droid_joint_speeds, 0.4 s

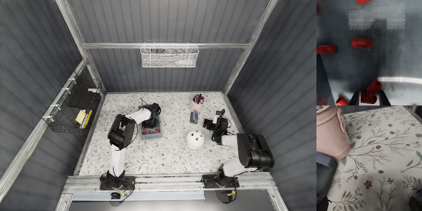R joints -5 88 24 35 2 6, 384 -341 64, 86 -11 -50, -17 -98 -8, 99. L joints -29 119 85 -50 -10 -28, 370 133 18, 16 11 -98, 0 -99 -11, 28. Camera -139 62 887, 64 0 -77, -2 -100 -1

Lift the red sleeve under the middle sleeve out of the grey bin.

[0.00, 0.00, 0.00, 0.00, 0.00, 0.00, 0.00, 0.00, 0.01, 0.03, -0.03, 0.01, 0.00, 0.76]
